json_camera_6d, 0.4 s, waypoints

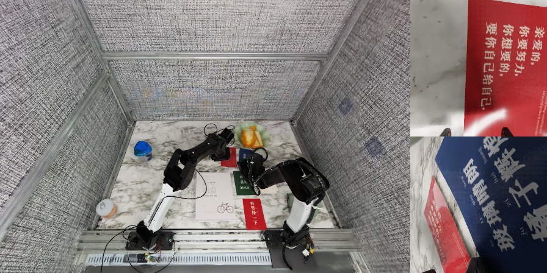R 200 158 1009, -32 -17 93, 40 87 30, 0. L 101 131 1010, 20 45 87, 98 -13 -15, 40. Camera 889, 0 -64 -77
{"right": {"position": [0.200, 0.158, 1.009], "rotation": [0.858, -0.467, 0.214, 0.398, 0.868, 0.298], "gripper": 0.000}, "left": {"position": [0.101, 0.131, 1.010], "rotation": [-0.043, -0.885, 0.464, 0.979, -0.129, -0.155], "gripper": 0.040}}

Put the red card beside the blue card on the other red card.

{"right": {"position": [0.198, 0.162, 1.021], "rotation": [0.854, -0.466, 0.230, 0.420, 0.880, 0.222], "gripper": 0.000}, "left": {"position": [0.101, 0.138, 1.023], "rotation": [-0.065, -0.889, 0.453, 0.976, -0.150, -0.155], "gripper": 0.040}}
